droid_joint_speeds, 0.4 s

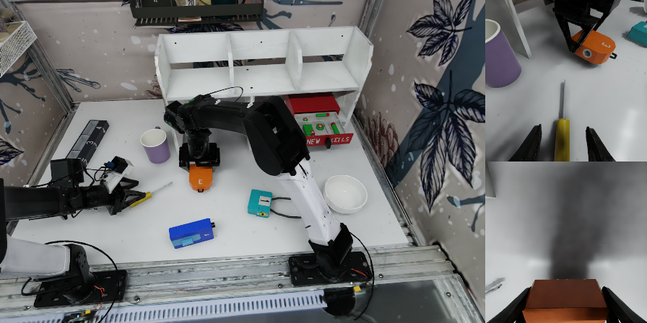R joints 46 130 109 -64 2 47, 325 22 46, 8 5 -100, 0 -100 -5, 70. L joints 6 72 16 4 50 44, 250 203 57, 47 -71 -52, -83 -56 2, 43. Camera -227 -69 712, 65 -5 -76, -8 -100 -1

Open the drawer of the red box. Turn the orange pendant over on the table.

[0.00, 0.03, -0.07, 0.08, 0.00, -0.01, 0.71, 0.00, -0.01, 0.00, 0.00, -0.01, -0.02, 0.58]
